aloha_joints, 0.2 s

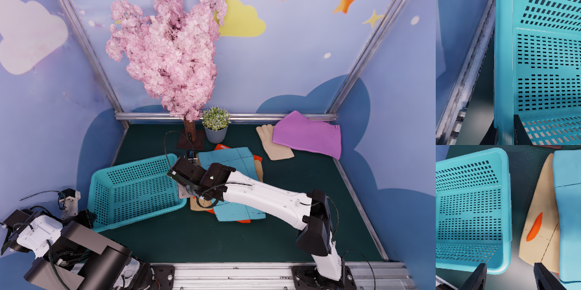R joints 66 120 118 -54 15 49, 258 162 179, 44 35 -83, 28 -93 -25, 54. L joints 69 78 49 -47 31 44, 171 515 96, 54 0 -84, 31 -93 20, 15. Camera -53 66 793, 63 -1 -77, 0 -100 1
[1.197, 1.354, 0.849, -0.821, 0.534, 0.763, 0.17, 1.145, 2.101, 2.055, -0.934, 0.265, 0.848, 0.59]

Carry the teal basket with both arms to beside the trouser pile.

[1.202, 1.329, 0.829, -0.867, 0.559, 0.833, 0.00, 1.191, 2.207, 2.224, -1.062, 0.360, 0.902, 0.60]
